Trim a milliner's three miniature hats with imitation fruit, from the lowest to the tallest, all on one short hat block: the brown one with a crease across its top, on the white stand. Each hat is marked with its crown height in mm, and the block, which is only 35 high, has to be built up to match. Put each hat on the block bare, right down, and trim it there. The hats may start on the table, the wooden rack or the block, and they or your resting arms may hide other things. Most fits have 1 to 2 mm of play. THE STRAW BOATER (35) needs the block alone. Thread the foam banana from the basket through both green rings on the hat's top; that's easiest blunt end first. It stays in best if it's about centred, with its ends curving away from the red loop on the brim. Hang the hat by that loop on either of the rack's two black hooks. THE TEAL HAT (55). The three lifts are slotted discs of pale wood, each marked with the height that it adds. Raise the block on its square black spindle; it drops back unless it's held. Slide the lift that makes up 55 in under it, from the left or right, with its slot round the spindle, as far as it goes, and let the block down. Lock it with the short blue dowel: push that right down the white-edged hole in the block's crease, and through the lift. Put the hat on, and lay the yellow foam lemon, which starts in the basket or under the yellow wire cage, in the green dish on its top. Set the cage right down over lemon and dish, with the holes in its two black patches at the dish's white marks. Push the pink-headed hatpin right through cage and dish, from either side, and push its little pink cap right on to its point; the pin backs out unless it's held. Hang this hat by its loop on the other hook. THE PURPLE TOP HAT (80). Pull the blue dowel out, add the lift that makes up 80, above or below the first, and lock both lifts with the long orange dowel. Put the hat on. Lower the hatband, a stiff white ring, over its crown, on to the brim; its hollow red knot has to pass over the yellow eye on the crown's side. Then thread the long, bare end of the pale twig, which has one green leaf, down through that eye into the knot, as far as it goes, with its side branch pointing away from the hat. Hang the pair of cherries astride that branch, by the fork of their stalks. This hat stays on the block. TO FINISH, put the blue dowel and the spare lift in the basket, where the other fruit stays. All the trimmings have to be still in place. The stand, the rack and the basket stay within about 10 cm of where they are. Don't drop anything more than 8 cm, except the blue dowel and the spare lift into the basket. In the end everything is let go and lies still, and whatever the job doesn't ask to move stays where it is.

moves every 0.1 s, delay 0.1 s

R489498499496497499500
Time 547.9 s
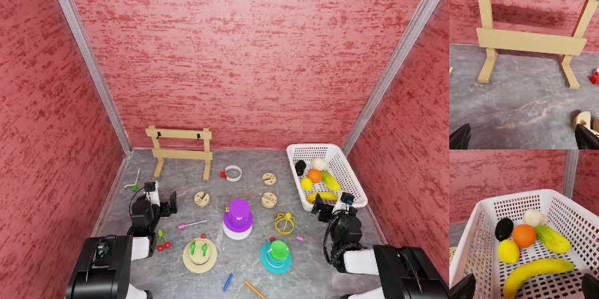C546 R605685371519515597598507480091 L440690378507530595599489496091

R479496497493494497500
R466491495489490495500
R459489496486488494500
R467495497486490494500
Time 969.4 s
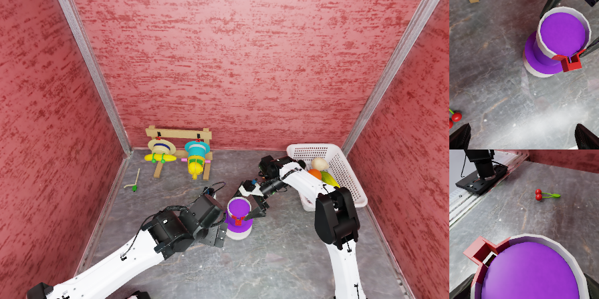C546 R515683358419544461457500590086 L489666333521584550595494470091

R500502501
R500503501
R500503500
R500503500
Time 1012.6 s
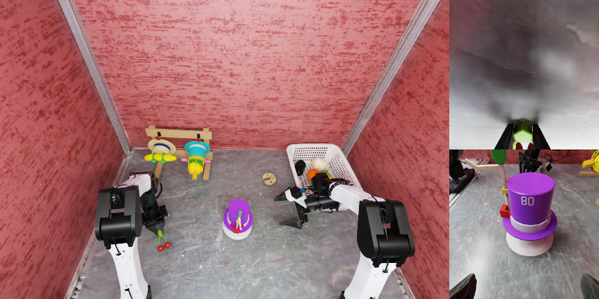C546 R551686358407536497496499600090 L437717348516592465590500543015

L501476499501500500490
L508469497506502501490
L515463496512503502490
L526461494519505504490
L532466492522505505490
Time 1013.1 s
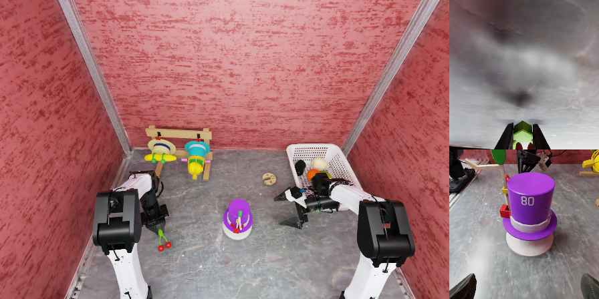C546 R551686358407536497496499600090 L440711346514594469591500541015

L535471495525505505490
L534474498527504505490
L533474501529503505490
L533473502530502505490
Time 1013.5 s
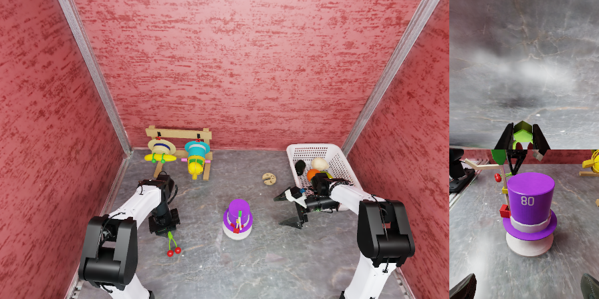C546 R551686358407536497496499600090 L452703340508599489595496532015

L533473503530502505490
L533472503530501505490
L533472504530500505490
L532471504531499505490
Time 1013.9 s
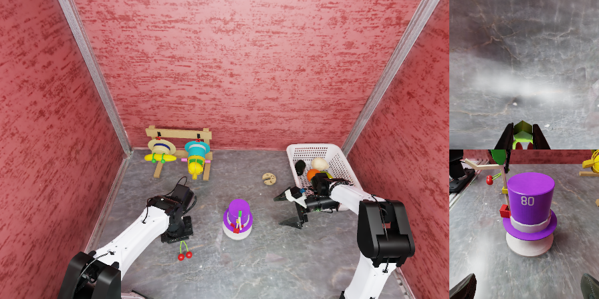C546 R551686358407536497496499600090 L465697335503599513597494522015

L532469504531499504490
L531468504532498504490
L531467505532498503490
L530466505533498503490
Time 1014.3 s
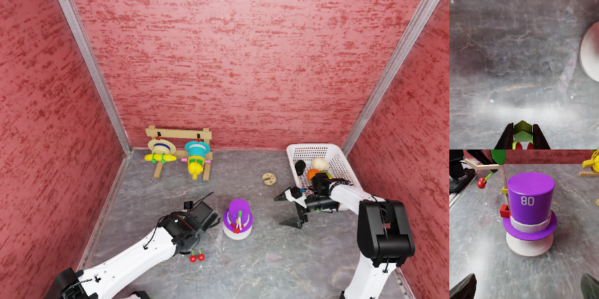C546 R551686358407536497496499600090 L477690331500593538599495513015

L530465505533497502490
L530462504534498502490
L532461504534498501490
L534457505534498500490
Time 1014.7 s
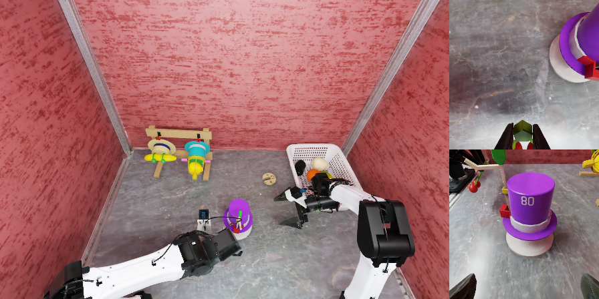C546 R551686358407536497496499600090 L489685327498578562600500503015

L537453505534499498490
L537452504534499498490
L536453501534500499490
L533455500533500499490
